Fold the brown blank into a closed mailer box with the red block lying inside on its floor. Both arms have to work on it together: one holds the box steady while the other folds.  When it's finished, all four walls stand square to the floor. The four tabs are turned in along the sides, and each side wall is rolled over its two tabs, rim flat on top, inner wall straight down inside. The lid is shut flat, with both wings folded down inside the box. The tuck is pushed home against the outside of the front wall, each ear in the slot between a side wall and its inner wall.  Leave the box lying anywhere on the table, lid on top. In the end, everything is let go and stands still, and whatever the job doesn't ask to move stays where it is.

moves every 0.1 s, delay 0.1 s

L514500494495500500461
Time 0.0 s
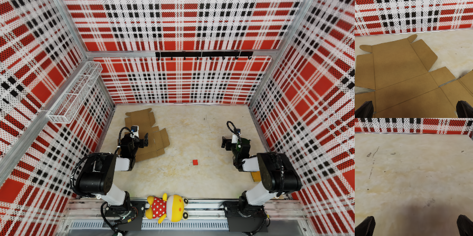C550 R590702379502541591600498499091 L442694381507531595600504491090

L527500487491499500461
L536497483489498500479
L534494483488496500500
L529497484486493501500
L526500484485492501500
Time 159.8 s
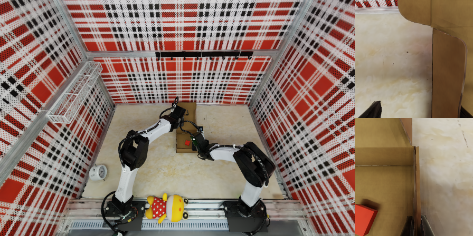C550 R538710375499571571600500501005 L495692407494571570600506503073

L496491501
L498492501
L504487496
L507482490
L506469486
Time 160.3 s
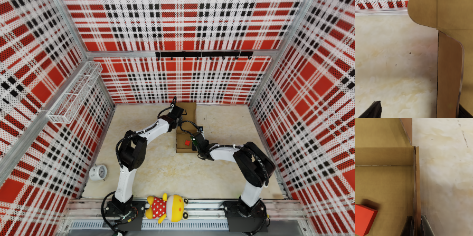C550 R538710375499571571600500501005 L494691407495570571600505502073

L503459484
L501467493501503493500
L499478504502505486500
L500489513503508480500
L496497519503510477500
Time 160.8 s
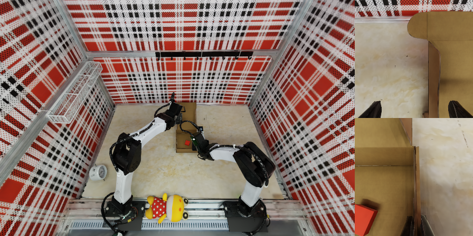C550 R538710375499571571600500501005 L493682405504569572600495498073

L500498521504512476500
L506493522506514474500
L511487522508515473500
L512485522508515472500
L511486523508515472500
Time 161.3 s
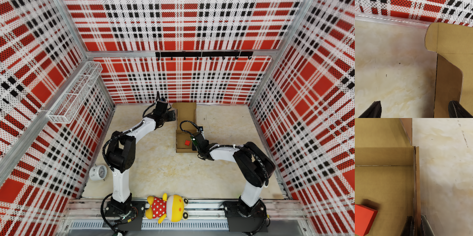C550 R538710375499571571600500501005 L488684413531563571594468488073

L510491522507515472500
L510499521505514474500
L511508517503513477500
L511509513502512481500
L512505508502510486500
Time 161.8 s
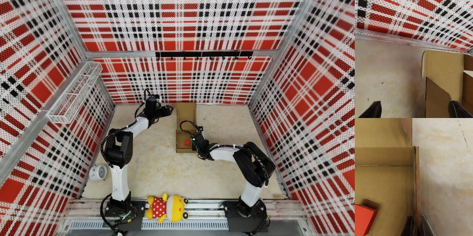C550 R538710375499571571600500501005 L487682421554546570579444476073

L510501507503508487500
L508501508503507488500
L506503510502507487500
L503507511501507487500
L503506511501507489500
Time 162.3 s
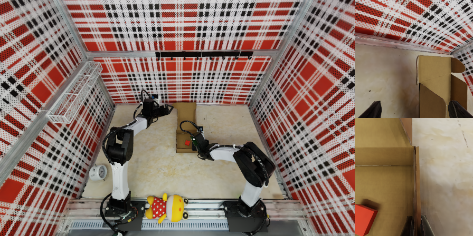C550 R538710375499571571600500501005 L488682423564537567569434470073

L505501509502505491500
L507496507503504494500
L508493505504504496500
L508495505503503497500
L507496505503503497500
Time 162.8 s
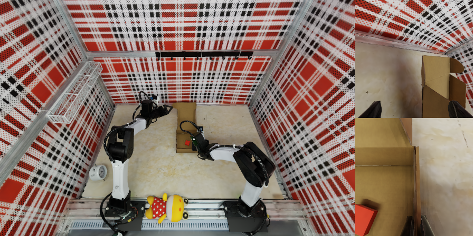C550 R538710375499571571600500501005 L487683424568534565565431469073

L506497506503502497500
L505498505502502498500
L504501502
L502501500
L502501500
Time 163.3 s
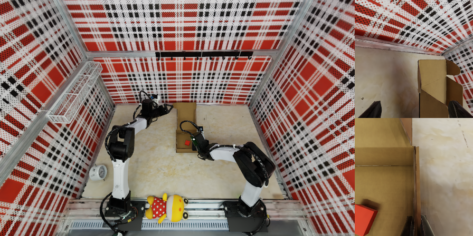C550 R538710375499571571600500501005 L488682425570531565563430466073

hold
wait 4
L506503505
L512505510
L510505509
L513508508
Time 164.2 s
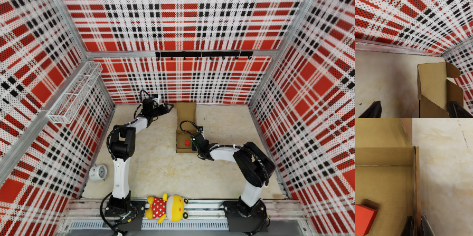C550 R538710375499571571600500501005 L491682428570529565562430464073

L512507508
L511506510
L507507506
L505509504497498500500
L504509504496498500500
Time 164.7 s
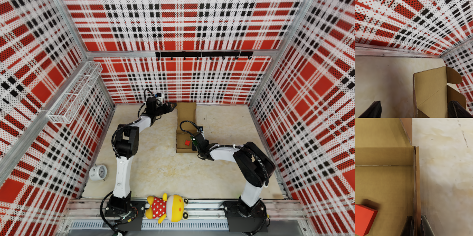C550 R538710375499571571600500501005 L495683431571528564561430463073

L506509505497499501500
L507507505497499501500
L507508504497499501500
L506508503497499501500
L504509502497498501500
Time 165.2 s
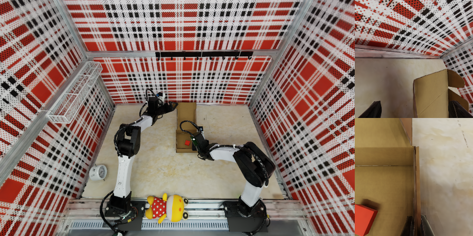C550 R538710375499571571600500501005 L497684433572528564561430463073

L501508501497498501500
L500507500497498501500
L500506500497499501500
L500505500497499501500
L500505500497499501500
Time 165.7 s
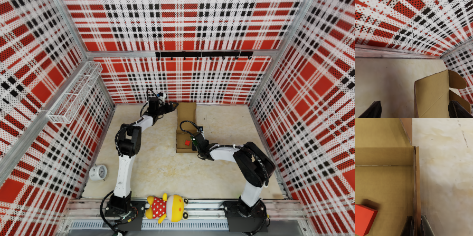C550 R538710375499571571600500501005 L498684434571528564561429464073

L500506499497499501500
L500505499
L501503499
hold
hold
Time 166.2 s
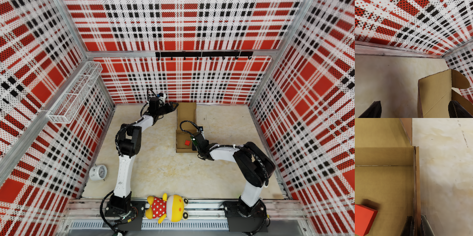C550 R538710375499571571600500501005 L498686434570531564562429466073

hold
hold
L500500500501500500460
L499499500501500500460
L500499500501500500460
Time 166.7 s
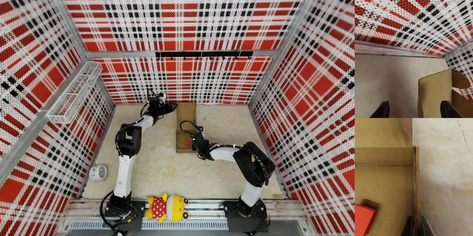C550 R538710375499571571600500501005 L498686434570531564562429466034

L500500500501500500465
L500500500501500500475
hold
hold
hold
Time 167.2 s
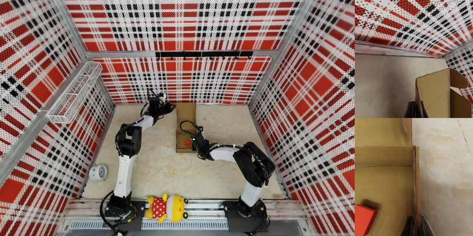C550 R538710375499571571600500501005 L498686434570531564562429466000

hold
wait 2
L498498499
L497496498
L497494497
L496493496
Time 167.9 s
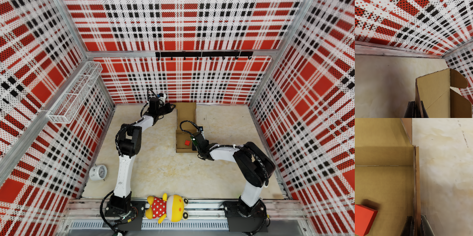C550 R538710375499571571600500501005 L498686434570530564562429466000

L497492496499497507500
L498492495499493514500
L498490495498490520500
L499487493498489522500
L500486493497488523500
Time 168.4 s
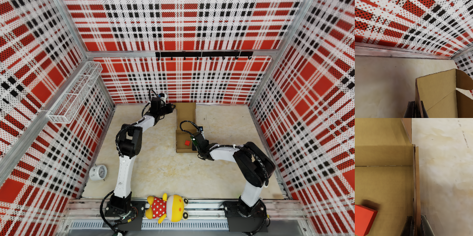C550 R538710375499571571600500501005 L497687434560538570573439470000

L500486492497488524500
L500485492497488524500
L500484491497488524500
L500484490497488524500
L499485491497488524500
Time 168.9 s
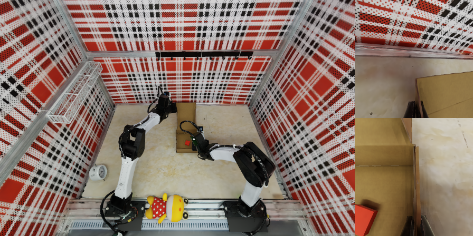C550 R538710375500571571600500501005 L499686434537553577591463482000

L498488492498487524500
L496494494497487524500
R498500499 L493501496497485525500
R497500499 L491504497496484525500
R497500499 L491504496497484525500
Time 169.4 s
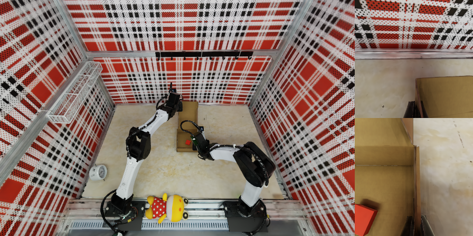C550 R539710376501571571600499499005 L503682433512559580599489493000

R497500499 L490502494497484525500
R496500499 L488502493497487519500
R496500499 L487500492497491512500
R496500499 L486499491497494507500
R497500499 L488498492497496504500
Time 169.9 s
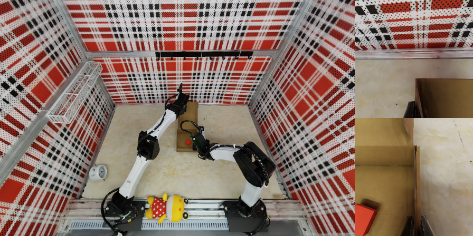C550 R539710376501571571600500500005 L503683434493559580600508503000

R498500499 L491497493497497503500
R498500499 L492497493497497503500
L493496494498498502500
L495498495
L498499497
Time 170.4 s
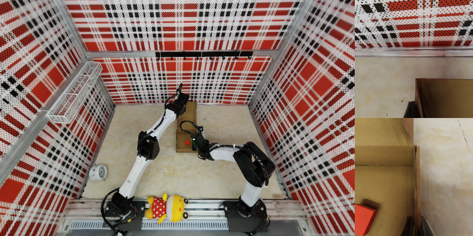C550 R538710375499571571600500501005 L500684433488560579599511506000

R502500500 L499496497
L500493497
L500494497
L500494498
R502500500 L501495499
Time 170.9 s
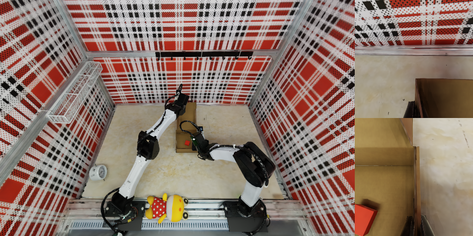C550 R537710375499571571600500502005 L500683432488561578599512507000

R502500500 L501496500
R502500500 L501497500
R502500500 L501497501
R502500500 L501498501
R502500500 L501499502
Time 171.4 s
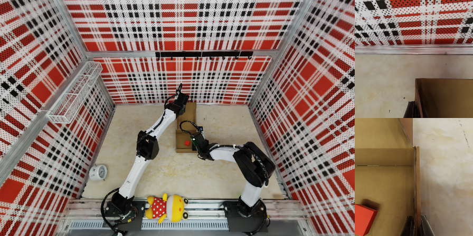C550 R537710375499571571600500502005 L500683431488561578599511506000

R502500500 L501499502
R502500500 L501499502
R502500500 L501499502
R502500500 L501499502
R502500500 L501499502
R502500500 L501499502
L499499501501500500514
L496499501500500500510
L495499501500499500507
L495499500
L496499499
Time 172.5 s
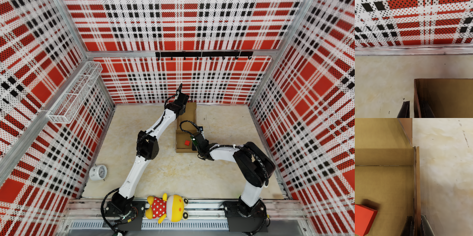C550 R537710375499571571600500501005 L500683432489561578599512504011

L496499499
L496499499
L497499500
L497499500
L497499500
L497499500
L497499500
L497499500
L497500500
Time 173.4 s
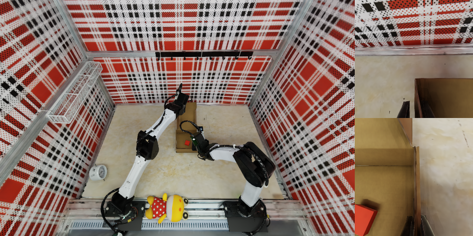C550 R538710375499571571600500501005 L500682431489561578599512505011

L497500500
L497501500
L498501500
L499502499
hold
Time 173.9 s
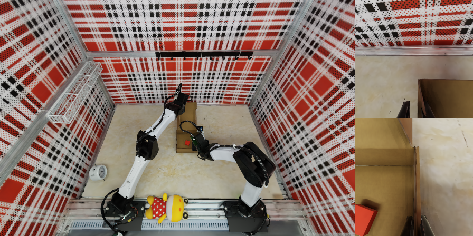C550 R538710375499571571600500501005 L500682431489561578599511505011

hold
hold
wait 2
L500497497
L500495494
L500492492
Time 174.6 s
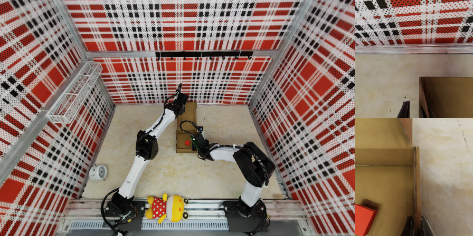C550 R538710375499571571600500501005 L499683430488563577599512505011

L502488493
L504486493503500499500
L505487493504500499500
L505489493503500499500
L506489492503500499500
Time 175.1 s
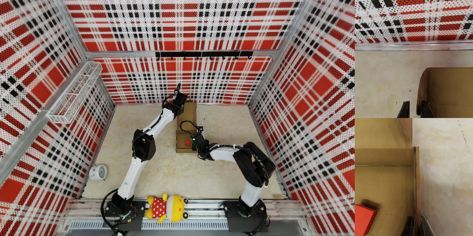C550 R538710375499571571600500501005 L497680426488563576599513506011

L508487490504500499500
L509487488503500500500
L509489492503500500500
L508492497503500499500
L505498499
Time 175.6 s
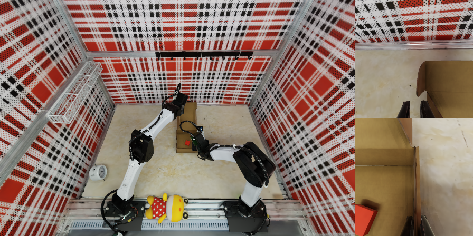C550 R538710375499571571600500501005 L498675423489562577599512505011

L504501500
L504500501
L504499501
L504499501
L504500501
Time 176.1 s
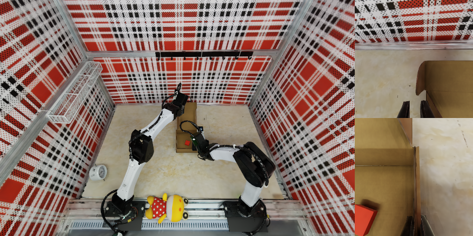C550 R538710375499571571600500501005 L498675423489562578599511506011

L503501500
L502501501
L500502501
L500502501
L500502501
L500502501
L500502501
L500502501
L500502501
hold
L500502500
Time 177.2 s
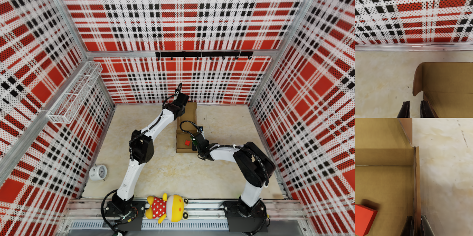C550 R538710375499571571600500501005 L499674423489561579599511506011

L500504500
L500505500
L499504500
L499504500
L499504500
L500504500
L505504485499501499529
L509504471499501498529
L510501467500502497516
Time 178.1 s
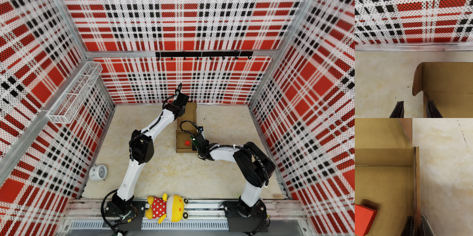C550 R538710375499571571600500501005 L499682418487565575599514505038

L517490474501502493500
L520484485502502489500
L516491493502502490500
L513500496501502492500
L512505497501503494500
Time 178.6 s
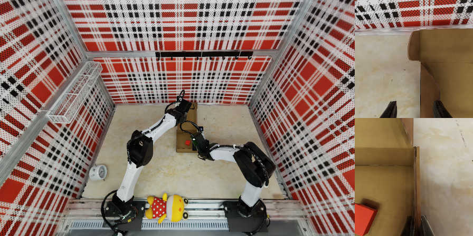C550 R538710375500571571600499500005 L502683414489565575599510506039

R498500501 L512509497500504495500
R498500501 L506509497500504495500
R497500501 L501508497499505496500
R497500501 L499504496499505496500
R497500501 L499495496500505496500
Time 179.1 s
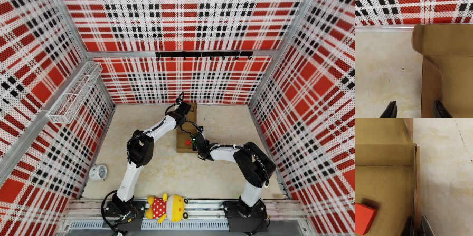C550 R538710375501571571600499500005 L501689414489566575599510507039

R498500501 L500488496501505496500
R497500501 L498485497501505496500
R497500501 L496485498501504496500
R498500501 L493484498502504496500
R498500501 L494483499502503497500
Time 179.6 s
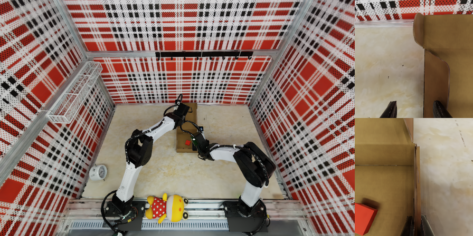C550 R538710375500571571600499501005 L500690413491567574600508504039

L496482499503503497500
L502476508503505493500
L506472515503507489500
L506468522504509485500
L505468527504509484500
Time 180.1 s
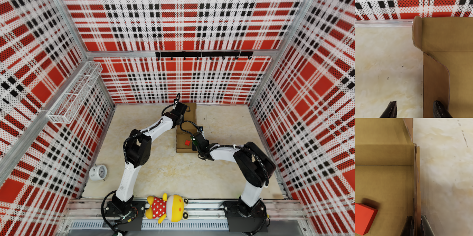C550 R538710375499571570600500501005 L499687416498567575600501502039

L504477526502509485500
L505484524501509487500
L507494517500509490500
L509501511499510490500
L511501508499510490500
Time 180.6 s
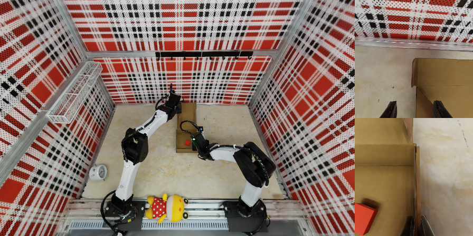C550 R538710375499571570600500501005 L499680425512564576599486496039

L512496509500509489500
L512493509501507491500
L513492507502505494500
L514494505502503495500
L514496503501503497500
